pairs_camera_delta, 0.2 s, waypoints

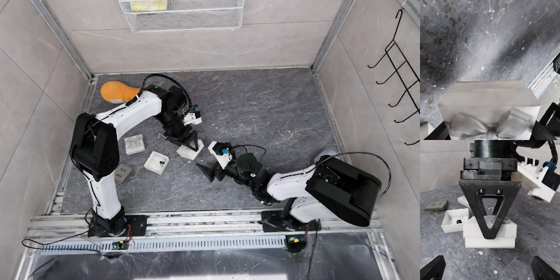R -10 56 783, -80 -38 47, 57 -72 39, 92. L -79 25 826, 44 69 57, 69 15 -71, 73. Camera 829, -2 -49 -87

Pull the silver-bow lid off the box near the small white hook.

R: position x=+1 y=-1 z=+0 rotation rx=+0.0 ry=+0.0 rz=+0.2 grip=+2 | L: position x=+0 y=-2 z=-3 rotation rx=+0.6 ry=+0.3 rz=-0.3 grip=-2
